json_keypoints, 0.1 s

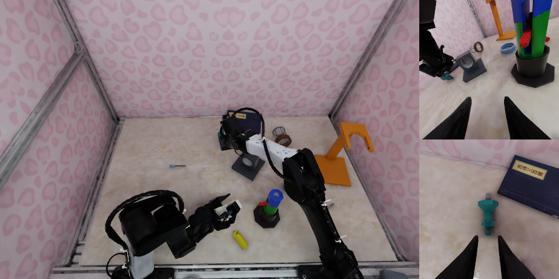R 544 0 56, 63 15 -76, 24 -97 0, 33. L 235 3 75, 66 -71 -26, -74 -54 -41, 55. Camera -108 85 871, 63 -1 -78, -1 -100 0
{"right": {"points": [469.2, -18.7, 148.1, 538.0, 25.3, 56.3, 550.8, -26.3, 56.5]}, "left": {"points": [155.9, 87.3, 105.9, 207.2, -17.7, 59.4, 262.6, 22.7, 90.2]}}

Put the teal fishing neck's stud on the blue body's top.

{"right": {"points": [474.8, -19.6, 137.5, 544.2, 24.3, 46.1, 556.7, -26.7, 46.2]}, "left": {"points": [155.7, 87.5, 105.8, 207.2, -17.4, 59.6, 262.3, 22.8, 90.3]}}
